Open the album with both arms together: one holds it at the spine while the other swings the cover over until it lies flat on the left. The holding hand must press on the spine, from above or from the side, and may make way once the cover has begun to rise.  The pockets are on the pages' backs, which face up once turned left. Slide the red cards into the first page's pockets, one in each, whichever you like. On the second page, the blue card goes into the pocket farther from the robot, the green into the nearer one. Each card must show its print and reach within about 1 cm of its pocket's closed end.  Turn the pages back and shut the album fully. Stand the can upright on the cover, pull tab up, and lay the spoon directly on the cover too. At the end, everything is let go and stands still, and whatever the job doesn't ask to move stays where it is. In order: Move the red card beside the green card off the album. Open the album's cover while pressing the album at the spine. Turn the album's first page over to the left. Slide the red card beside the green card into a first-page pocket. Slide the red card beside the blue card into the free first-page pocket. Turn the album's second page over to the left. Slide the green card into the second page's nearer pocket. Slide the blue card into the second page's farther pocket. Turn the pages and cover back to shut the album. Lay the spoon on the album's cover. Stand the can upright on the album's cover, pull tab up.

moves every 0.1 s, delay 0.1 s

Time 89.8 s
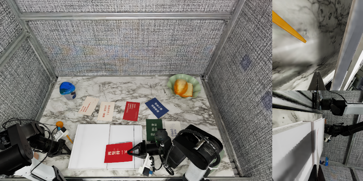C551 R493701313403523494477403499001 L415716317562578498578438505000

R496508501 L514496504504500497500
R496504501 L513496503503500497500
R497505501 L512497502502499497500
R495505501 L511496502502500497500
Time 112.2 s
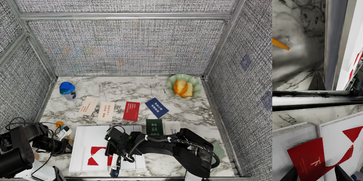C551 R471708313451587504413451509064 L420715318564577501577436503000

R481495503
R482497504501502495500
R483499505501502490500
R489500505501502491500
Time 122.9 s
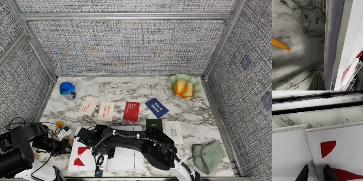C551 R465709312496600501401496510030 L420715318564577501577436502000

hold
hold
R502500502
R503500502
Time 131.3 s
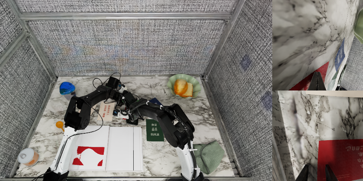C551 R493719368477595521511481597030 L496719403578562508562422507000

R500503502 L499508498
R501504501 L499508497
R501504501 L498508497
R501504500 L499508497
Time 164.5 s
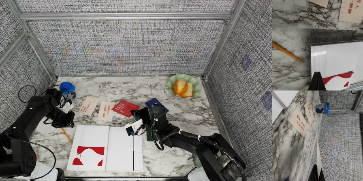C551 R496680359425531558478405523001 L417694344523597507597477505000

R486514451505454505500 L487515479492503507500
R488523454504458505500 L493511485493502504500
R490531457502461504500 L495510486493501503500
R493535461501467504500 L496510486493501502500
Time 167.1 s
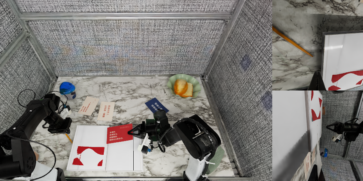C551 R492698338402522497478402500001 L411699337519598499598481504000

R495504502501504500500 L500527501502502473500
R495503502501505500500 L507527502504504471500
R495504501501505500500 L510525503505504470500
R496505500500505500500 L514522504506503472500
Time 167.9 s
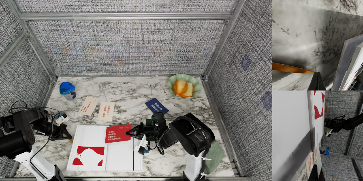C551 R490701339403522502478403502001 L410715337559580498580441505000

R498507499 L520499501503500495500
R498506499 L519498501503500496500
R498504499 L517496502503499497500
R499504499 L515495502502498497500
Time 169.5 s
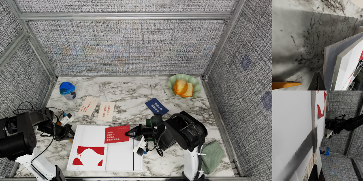C551 R488704339402521503479402500001 L418715338563578501578437502000

R501503499
R501503499
R501503499
R501503499
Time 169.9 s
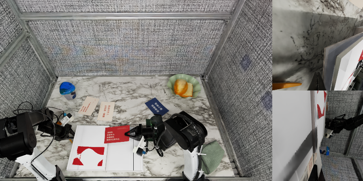C551 R488704339402521503479402500001 L418715338563577502577437502000

R501503499
R502503496
R502504493
R502504494
R500504495
R498504496
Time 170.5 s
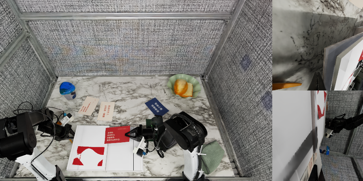C551 R488704338402520504480402500001 L418715338563577502577437502000

R496504496
R494504497
R493504497
R491504498
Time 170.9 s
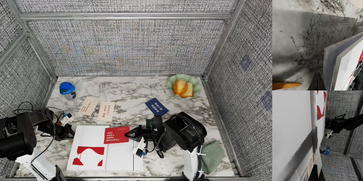C551 R487704338402520504480402501001 L418715338563577502577437502000

R490503499
R489503499
R490503500
R491503500
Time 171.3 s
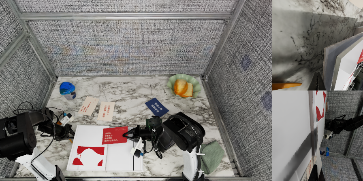C551 R485704337402520504480402500001 L418715338563577502577437502000

R491503501
R490502501
R489502501
R490502500 L501499498
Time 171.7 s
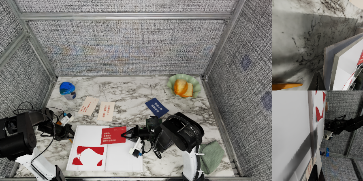C551 R483704337402521504479402500001 L418715338563578502578437502000

R493502500 L502499498
R494501500 L502499498
R495501501 L502499498
R495501500 L502499498
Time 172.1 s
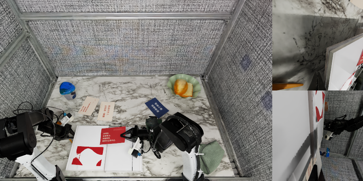C551 R482704337402521504479402500001 L417715338562578502578438502000

R495501500 L502499498
R496501500 L502499498
R496501500 L503499498
R497501500 L503499498
R497501500 L503498498
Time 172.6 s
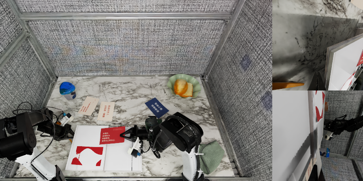C551 R481704337402521504479402500001 L417715338562578502578438502000

R497500500 L503498498
R498500500 L503498498
R498500500 L503498498
R498500500 L503498498
R498500500 L503499498
R498500500 L503499498
R498500500 L503499498
R498500500 L503499498
R496500500 L503499499
R495500500 L503499499
R494500500 L503499499
R493500500 L503499499
R493500500 L503499499
R493500500 L503499499
R494496500499501499514 L503498499
R494492501499501498512 L503498499
R493490502500503492523 L502499500
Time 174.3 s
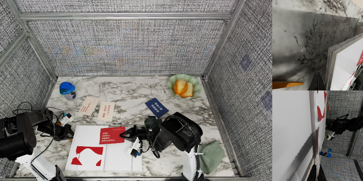C551 R481706337403524504476403504008 L418715337564577501577436503000

R497483508504505487514 L493503506502499503500
R497482511506507483523 L488505509504499505500
R497488510506507479516 L488506509504500505500
R498496511504507477522 L490505508503500505500
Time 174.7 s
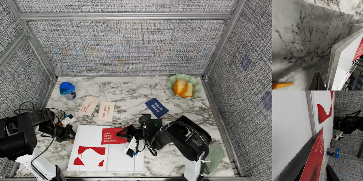C551 R478705337408539507461408510038 L421714336567575499575433504000

R499499511503507476514 L491505507503500505500
R502497512502508476516 L491504506502500504500
R505496512501508475509 L493503505502500503500
R510497512499509474505 L495502503
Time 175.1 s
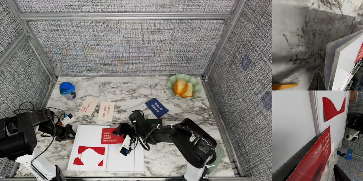C551 R475706338421561511441421514062 L419714337565576501576435502000

R517502512497510472500 L498501501
R521504511496510473500
R520506509495509475500 L502499499
R517506506496506482500 L503499499
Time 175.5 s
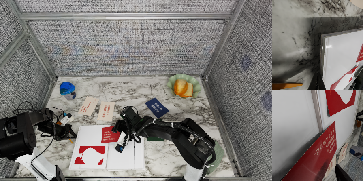C551 R477706342441579515424439522064 L418715338563578502578437502000

R518506504497504489500 L503499499
R519505503499503494500 L502499499
R515501503 L502499499
R507495505502500503500
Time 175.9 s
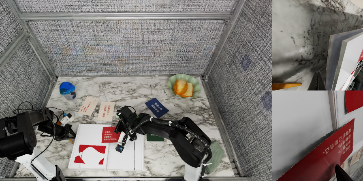C551 R482709341455588514416453528064 L418715338563577501577437502000

R503492507502499505500
R502491507503499505500
R502491506503499505500
R501491506503499504500
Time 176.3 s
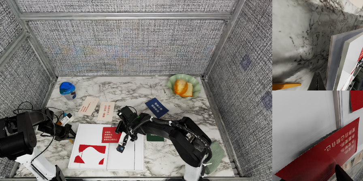C551 R482709341456589513416454529064 L418715338564577501577436502000

R501491506503499504500
R501491505503498504500
R499491504503498504500
R496491502503498504500
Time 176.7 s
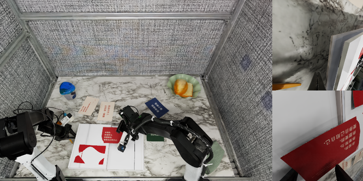C551 R484709342455588514417453529064 L418715338564577501577436502000

R494492502502498503500
R494494501501499503500
R496496500
R497497501
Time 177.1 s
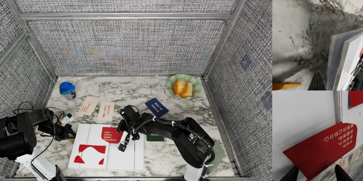C551 R484708342453587515417451527064 L418715338564577501577436502000

R498497501
R498498501
R499498501
R499498501
R499498501
R499498501
R499498501
R499498501
R499499501
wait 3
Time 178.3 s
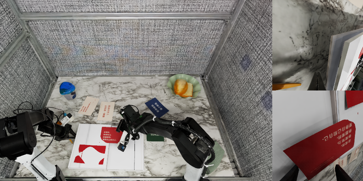C551 R483707342452586515418450527064 L418715338564577501577436502000

R504500500 L501500501
R507500501500502499500 L502500502
R509501501 L502500503
R509505500 L502500504500500500500
R509510499 L503500505500501500500
R508514498 L503500507
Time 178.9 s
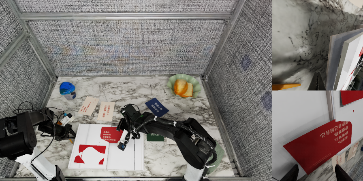C551 R483705343451585516419448527064 L419715338564577501577436502000

R508515497 L503500508
R508516497499501498500 L503500510500500501500
R508517497498501497500 L502499512
R508516497498501497500 L501499511
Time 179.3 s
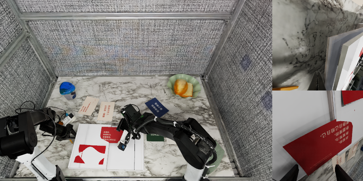C551 R483706343450585517419448526064 L420715338564577499577436501000

R507514498498501497500 L499499510
R507514498498501497500 L499499508
R508514497498501497500 L499499508
R508515497498501497500 L499499508
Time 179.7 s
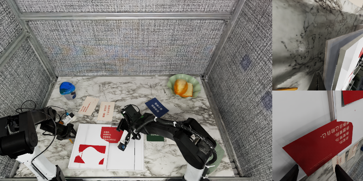C551 R483706343450585517419447526064 L420715339564577499577436501000

R508515497498501497500 L499499507
R507513498498501497500 L499500504
R505509499
R503507500
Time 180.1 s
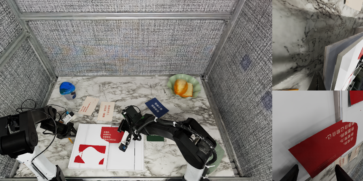C551 R485708343451586517419448527064 L420715341563577500577437501000

R502507499
R502505499
R501503500
R501503500
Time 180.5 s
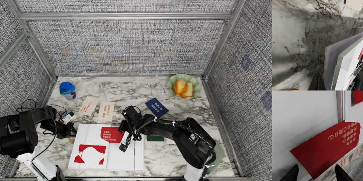C551 R485709343452586516419449528064 L420715341563578500577437501000

R501503500
R501503500
R501503500
R501503499
R501503499
R501502499
R501502499
R501502499
R498501500
R496499501
R492498501
R490498501
R487498500
R485497498
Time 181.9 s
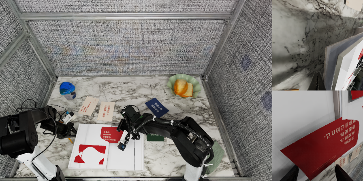C551 R483709344452586517419449528064 L420715341563578500577437501000

R482497496
R481497495
R480496495
R480496495
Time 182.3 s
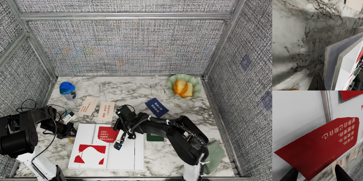C551 R478709345453586518419449528064 L420715341563578500577437501000

R480496495
R480495495
R480495494
R480495494
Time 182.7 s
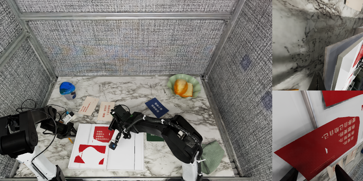C551 R472708345453586518418449528064 L420715341563578500577437501000

R480494495
R480494495
R480495495496499495500
R481496496495499491500
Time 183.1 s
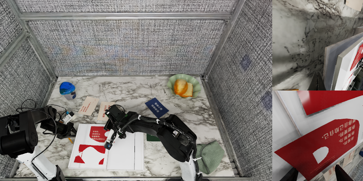C551 R466708345454587518418450528064 L420715341563578500577437501000

R487496495495499491500
R493497494495500490500
R498497493494500490500
R495497493494500490500
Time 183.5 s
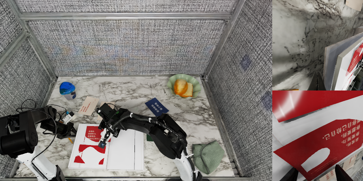C551 R461709346461591515414458529064 L420715341563578500577437501000

R497496492496500493500
R497495492496500493500
R494495492496499494500
R490494493496499494500
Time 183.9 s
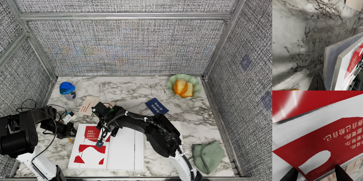C551 R460709346470594513411467531064 L420715341563578500577437501000

R492494492496499496500
R492493492497499499500
R492493492498498501500
R492492492498498502500
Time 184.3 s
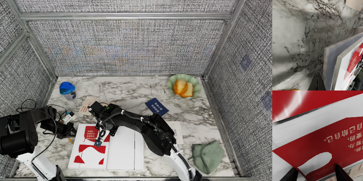C551 R460710346476597511409474533064 L420715341563578500578437501000

R492492492498498503500
R492492492498498503500
R492492493498498503500
R492492494498498503500
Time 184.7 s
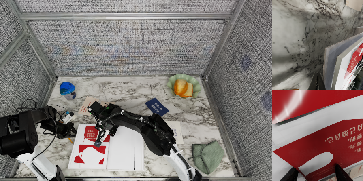C551 R460710345477597511409475532064 L420715341563578500578437501000

R493493497499499503500
R494494499500500503500
R495494500500500503500
R495494501500500503500
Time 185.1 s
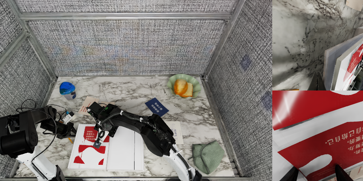C551 R459709344477597509408475532064 L420715341563578500578437501000

R495495500500500503500
R496495501501500503500
R496495502501500503500
R496495502
R496495502
R496495502
R496495502
R496495502
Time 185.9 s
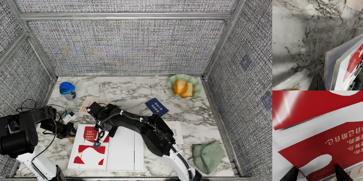C551 R459709344476597508409475532064 L420715341563578500578437501000

R497496502
R499496503
R500496503
R500497503
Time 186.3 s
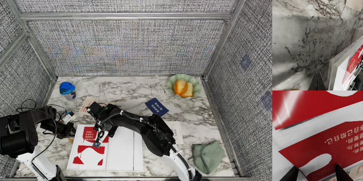C551 R458709344475597507409474532064 L420715341563578500578437501000

R500497503
R500497503
R500497503
R500497502
R501497502
R501498502
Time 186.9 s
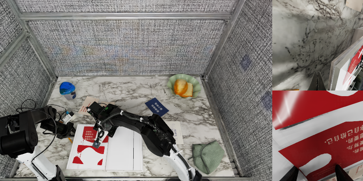C551 R458709344474596508409473532065 L420715341563578500578437501000

R502498501
R502499501
R502499501
R503500500
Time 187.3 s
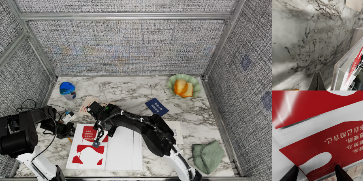C551 R457708344473596509409472532065 L420715341563578500577437501000

R503501500
R503502499
R505504498499500497500
R509508496497500495500
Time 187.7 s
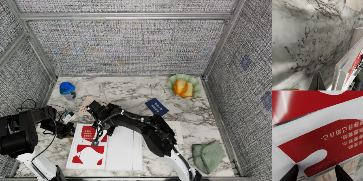C551 R456706345470595511410468531065 L420715341563577500577437501000

R510509496497500495500
R509509496497500495500
R507508497498500496500
R506507499498500496500
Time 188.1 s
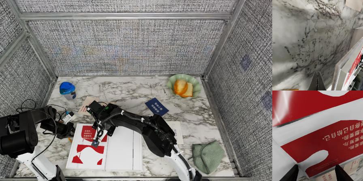C551 R456706345471595510410469531065 L420715341563577500577437501000

R504507500
R502506501
R501508500
R501508500
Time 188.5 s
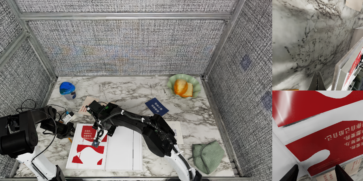C551 R457706344473596509410471531065 L420715341563577500577437501000

R501508500
R501506501
R500502501
hold
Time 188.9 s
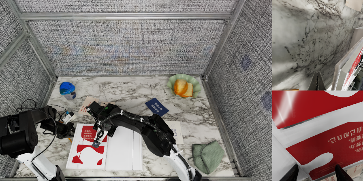C551 R457708344474596509409473531065 L420715341563577500577437501000

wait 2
R503500501
R506500502
R511497501500500501494
R516494499500500500494
R516487499500501498486
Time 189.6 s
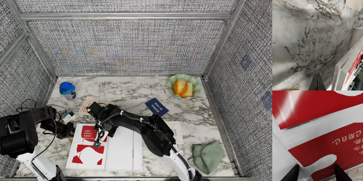C551 R459709344475596508409474531061 L420715341563577500577437501000

R515481498499501496489
R515481495498500494484
R515482492498500494490
R516488491498500494495
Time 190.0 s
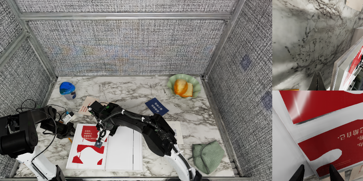C551 R461707344479597507408477531041 L420715341563578500578437501000

R516492490498500494500
R514491490498500495500
R511490492499500496500
R507490495498501494493
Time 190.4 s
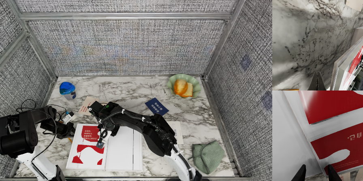C551 R465707342485599505407484532039 L420715341563578500578437501000

R504490498497501492493
R501494498497500492495
R507505494496500491500
R512509490496500491500
